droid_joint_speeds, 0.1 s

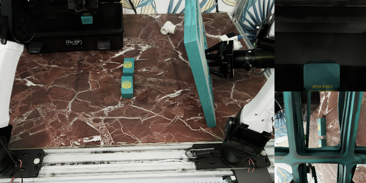R joints -28 93 47 -56 -68 -20, 269 -269 119, 36 86 -37, -4 -38 -93, 50. L joints -23 136 130 -56 -14 -23, 544 128 128, 50 5 -87, 7 -100 -2, 38. Camera -201 -38 563, 62 -3 -78, -4 -100 1

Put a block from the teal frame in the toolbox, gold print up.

[0.00, 0.00, 0.00, 0.00, 0.00, 0.00, 0.93, 0.05, 0.39, 0.36, -0.09, 0.10, 0.00, 0.72]
